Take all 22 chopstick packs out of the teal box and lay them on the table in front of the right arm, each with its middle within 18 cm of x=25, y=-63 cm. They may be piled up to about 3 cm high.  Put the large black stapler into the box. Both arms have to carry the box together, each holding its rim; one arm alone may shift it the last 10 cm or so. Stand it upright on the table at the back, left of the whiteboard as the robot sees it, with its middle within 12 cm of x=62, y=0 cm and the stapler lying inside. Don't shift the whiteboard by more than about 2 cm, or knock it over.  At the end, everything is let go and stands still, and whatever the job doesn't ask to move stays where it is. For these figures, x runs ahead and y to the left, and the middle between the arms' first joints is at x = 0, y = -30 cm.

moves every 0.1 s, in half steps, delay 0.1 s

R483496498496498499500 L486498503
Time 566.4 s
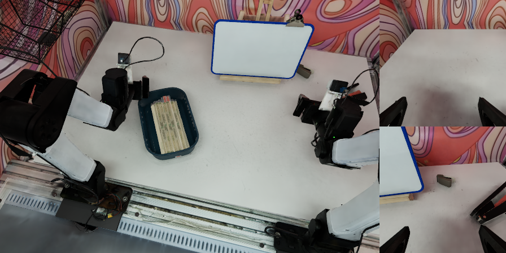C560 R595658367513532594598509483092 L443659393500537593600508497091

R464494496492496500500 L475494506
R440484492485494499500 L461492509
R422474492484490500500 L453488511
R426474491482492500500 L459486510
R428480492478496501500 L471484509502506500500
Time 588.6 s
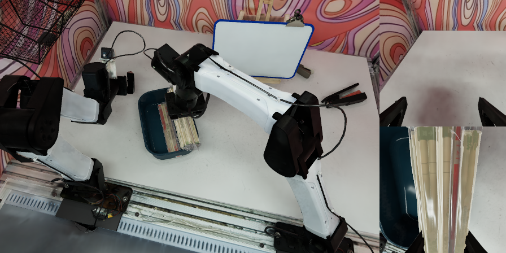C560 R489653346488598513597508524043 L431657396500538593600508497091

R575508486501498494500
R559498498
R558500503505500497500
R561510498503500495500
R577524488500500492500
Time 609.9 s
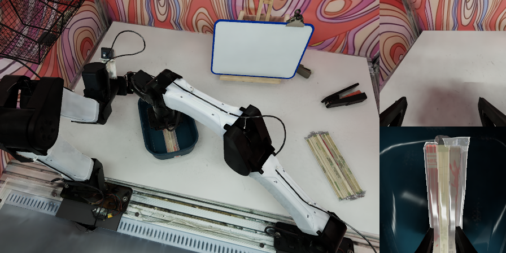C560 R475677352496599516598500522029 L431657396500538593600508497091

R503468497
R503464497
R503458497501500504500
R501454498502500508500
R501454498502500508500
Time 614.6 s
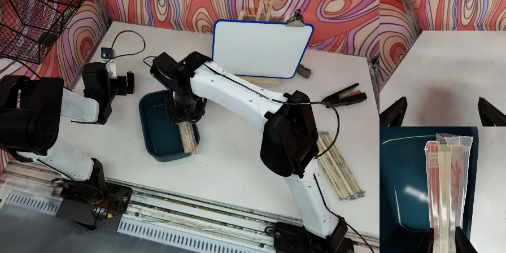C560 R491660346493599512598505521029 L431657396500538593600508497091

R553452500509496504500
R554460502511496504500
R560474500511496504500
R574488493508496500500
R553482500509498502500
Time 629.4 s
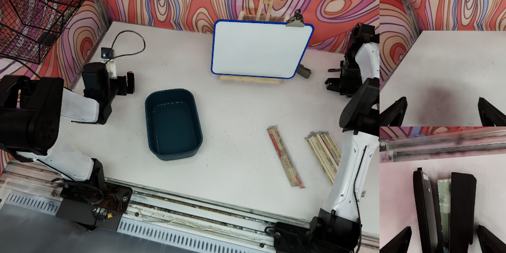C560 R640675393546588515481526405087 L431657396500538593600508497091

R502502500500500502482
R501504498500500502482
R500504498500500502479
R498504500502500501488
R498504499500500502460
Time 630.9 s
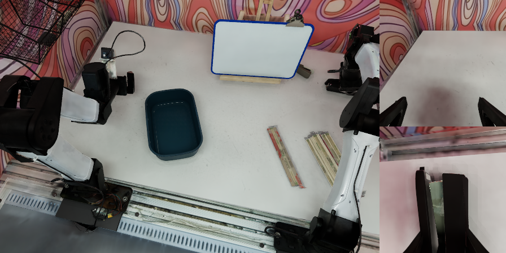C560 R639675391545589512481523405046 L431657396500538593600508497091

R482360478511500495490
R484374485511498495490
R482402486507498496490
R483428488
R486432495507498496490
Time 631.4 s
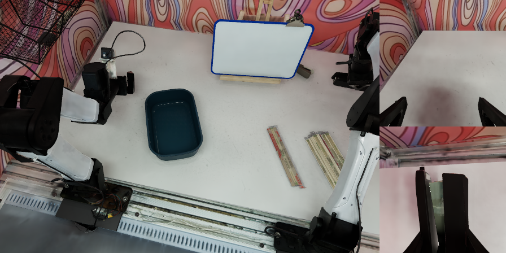C560 R637661385544589511480522404046 L431657396500538593600508497091

R492430502511498495490
R495430505513500495490
R495430505513500495490
R495430505513498495490
R496434507513498495490
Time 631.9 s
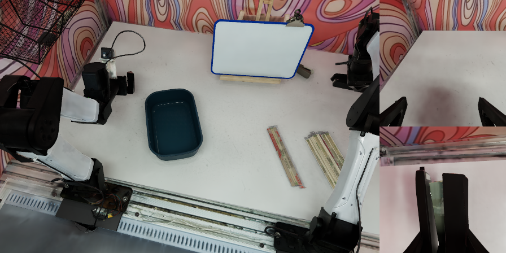C560 R636660384543590510480520404046 L431657396500538593600508497091

R498448509511498495490
R499474506505500497490
hold
R502514500
R501518498
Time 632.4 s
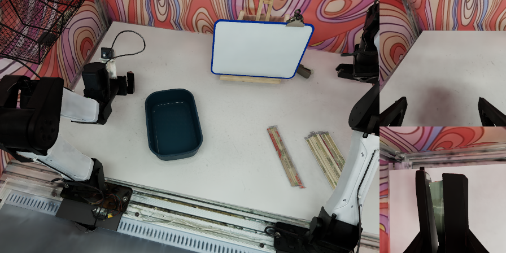C560 R635651385545588516481527406046 L431657396500538593600508497091

R502518500
R504516501
R504516501
R504516501
R502516500
R502514500
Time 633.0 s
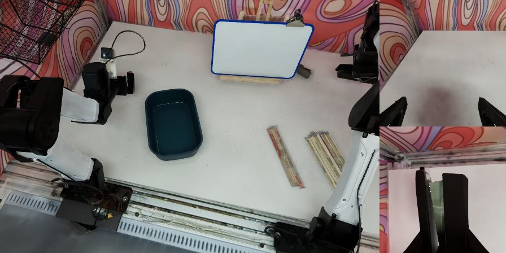C560 R635651386545588516481527406046 L431657396500538593600508497091

R502508500
R502506500
hold
hold
hold
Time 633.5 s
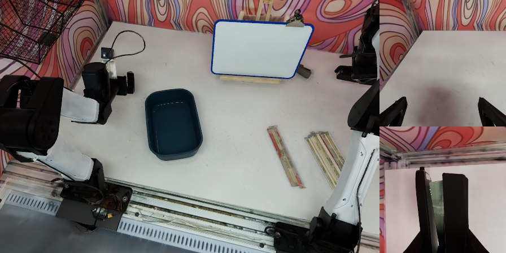C560 R635653385545588515481526405046 L431657396500538593600508497091

hold
R483500496500492500490
R465500492500486498490
R437494484500478498490
R418458493507468494490
R420432503515466492490
R421426506519466491490
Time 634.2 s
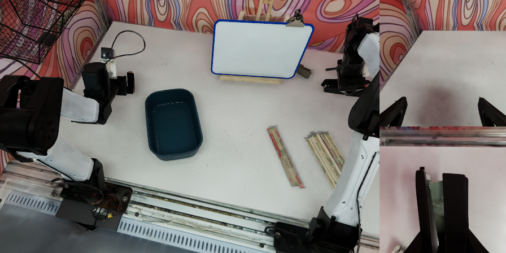C560 R625661380542590511489516402046 L431657396500538593600508497091

R424442500515466492490
R420458490509464494490
R443466495507474494490
R442464497507472494490
R437462496507472496490
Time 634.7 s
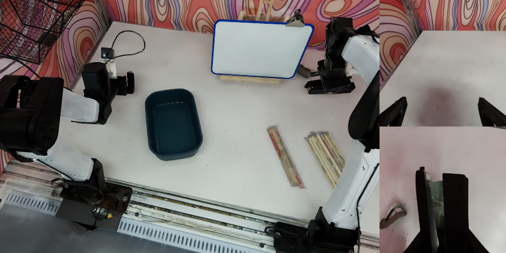C560 R609657379541589521509519402046 L431657396500538593600508497091

R423462486505466495490
R440460490507474496490
R438460490507472496490
R438462490507472496490
R424468483505468497490
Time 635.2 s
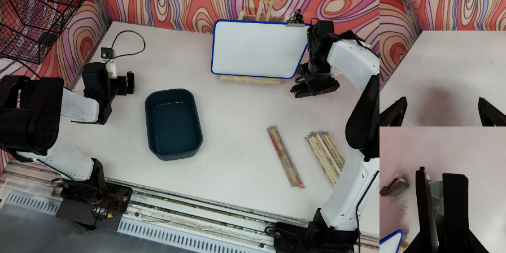C560 R596657376539588526526517405046 L431657396500538593600508497091

R439468488505474497490
R436466489505472497490
R436468489505472497490
R424470481505468497490
R439470486506474499490
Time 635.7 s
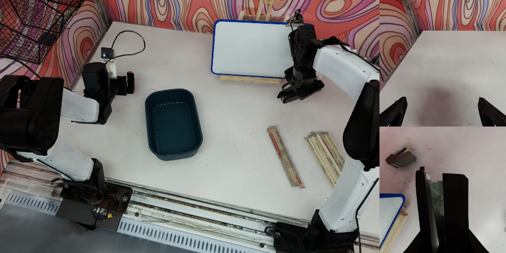C560 R581656373535588532544514411046 L431657396500538593600508497091

R437470486506472499490
R435470487506472499490
R423472479504468499490
R439472484504474499490
R437472484504474499490
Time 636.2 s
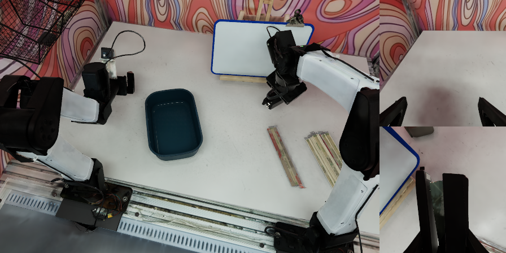C560 R568656370531588536557513419046 L431657396500538593600508497091

R434474483504472499490
R423474479502468500490
R438474482502474500490
R438474482502474500490
R436474480502472500490
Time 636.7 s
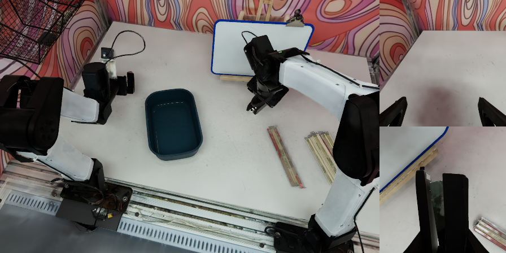C560 R554656368526588539570510430046 L431657396500538593600508497091

R425474477500468500490
R440474479502474500490
R438474480500474500490
R436474480500472500490
R421474480500468500490
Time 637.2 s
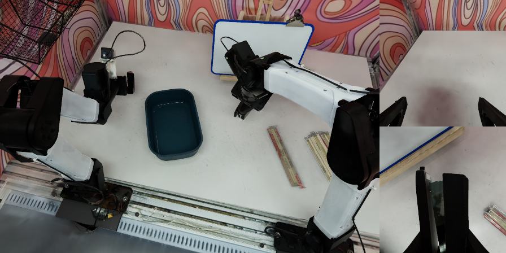C560 R542656364521588542581508442046 L431657396500538593600508497091

R435474485500474502490
R433478487498472500490
R433486485496472499490
R417492481493466498490
R434498481494472499490
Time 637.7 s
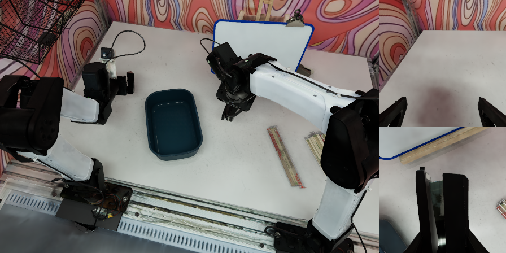C560 R528653362515588545589507456046 L431657396500538593600508497091

R431498479494472499490
R431496479494472499490
R415494479494466499490
R432494481494472501490
R429496478492470500490
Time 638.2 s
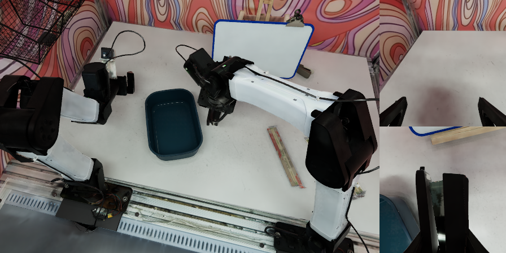C560 R514654359510588546596504472046 L431657396500538593600508497091

R429496478492470500490
R414496477491466498490
R432498475492472500490
R429498472490470500490
R430498474489470498490
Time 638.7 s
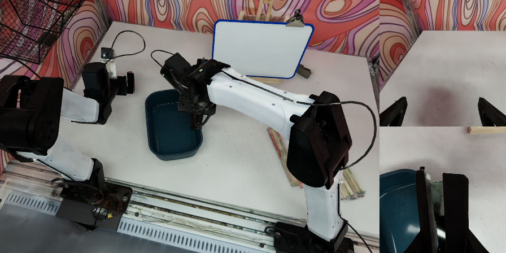C560 R500654356504589546599502488046 L431657396500538593600508497091

R416496475489466498490
R432498475492472500490
R437512468489470498490
R437522470489470498490
R440522479489472498490
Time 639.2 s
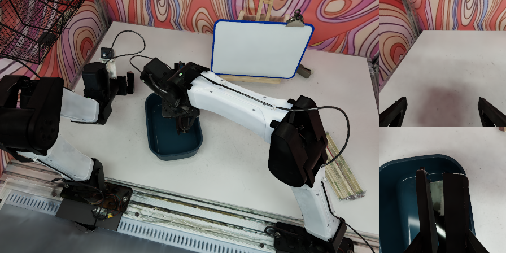C560 R487655353499590544600500503046 L431657396500538593600508497091

R454542480492478500490
R475552483492484502490
R489548488495490503490
R490548494495494505490
R487540497498494507490
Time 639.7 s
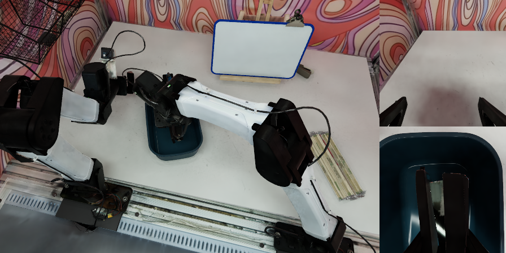C560 R482664351498591541599497512046 L431657396500538593600508497091

R485538499498494507490
R487538497496494507490
R489528496495494505490
R491524496495494505490
R491522496495494505490
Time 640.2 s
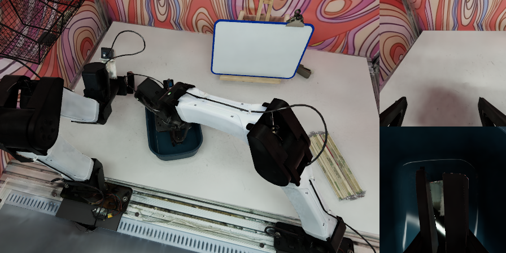C560 R481669351497591542599498512046 L431657396500538593600508497091

R492524494495496505490
R494528493495496503490
R494528493495496503490
R494526493495496503490
R494518493495496503490
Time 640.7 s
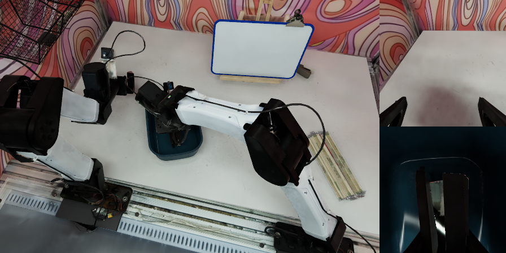C560 R481672351496591542599498512046 L431657396500538593600508497091

R494512493495496503490
R494510493495496503527
R494510493495496503527
R494510493495496503524
R498510490494496501500
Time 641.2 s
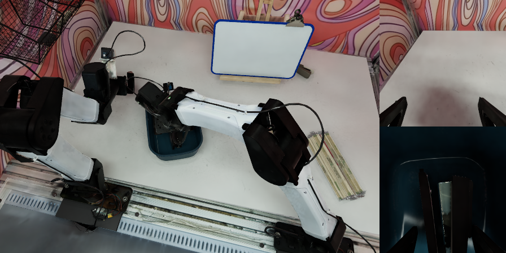C560 R481673352495590542599499513071 L431657396500538593600508497091

R502510489494496499500
R504510491496496499500
R503506495
hold
R500496502
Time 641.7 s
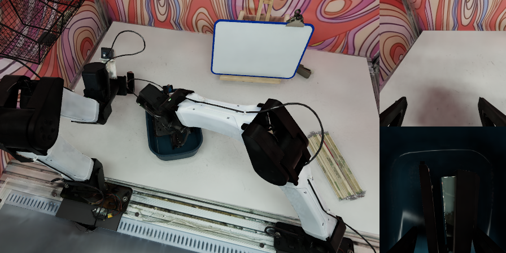C560 R481675350494592540599500515072 L431657396500538593600508497091

R500494502
R500494502
R499494502
R499494502
R499496502
R499496502
R499496502
R499496502
R500496502
R500496502
R499478502 L507494488496498499500
R498462500 L514490474491498496500
R498432500 L528482452484496494500
R500408502 L536482434477494489500
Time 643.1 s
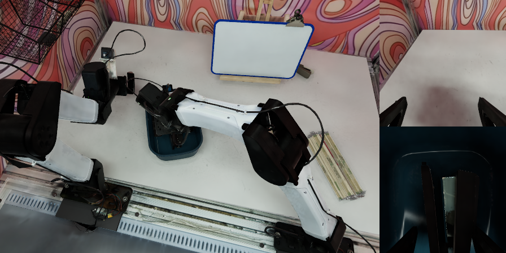C560 R480673350494592540599500515072 L433655394501539592600507496091

R504408499 L529496433473492490500
R522416491505502503492 L526512426465488490492
R543428483512502505492 L527520422461486491492
R551436482514504507495 L528516421461486491495
R553452487524504513488 L526512418463484490488
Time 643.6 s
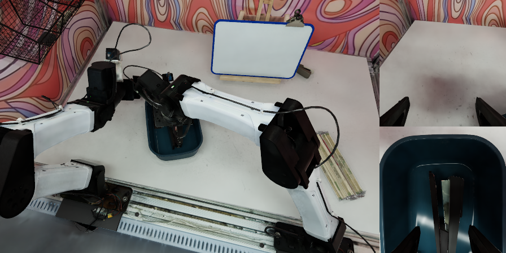C560 R484659348492590542599502515064 L443650380504551586600498496084

R549466497531504519488 L523516414461482491488
R549480497533504519494 L520520413461482491493
R541478507536504520490 L520522411461482491484
R532470515539504524490 L518522411463480492484
R533470517537506524494 L516520414466482494491
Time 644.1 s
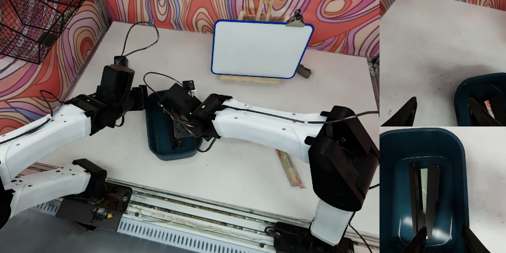C560 R494659343487584553599507515045 L452651367506565575600491500062

R525468519532506521495 L512518421468482495486
R513468521527504518495 L505514433474480496486
R507470521522504515500 L501508444479482497493
R508478517517504510500 L498506455483484498500
R512480514514504509500 L494504465485486499500
